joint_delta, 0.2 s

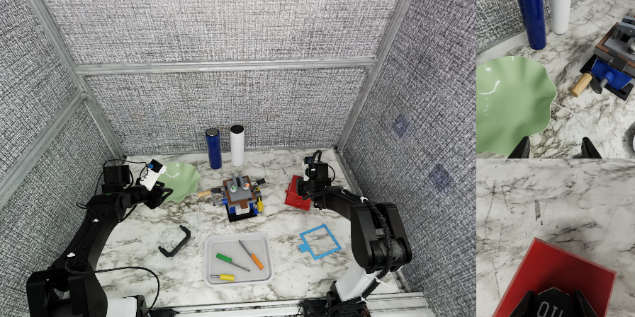R joints 2 97 54 -1 0 1, 447 -294 103, 73 1 -69, 2 -100 0, 32. L joints 6 79 59 -28 36 31, 370 243 212, 61 -53 -59, -65 -76 2, 42. Camera -124 6 885, 68 -3 -73, -5 -100 -1

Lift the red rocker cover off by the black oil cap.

R497505498528498491468 L500500500500500500499
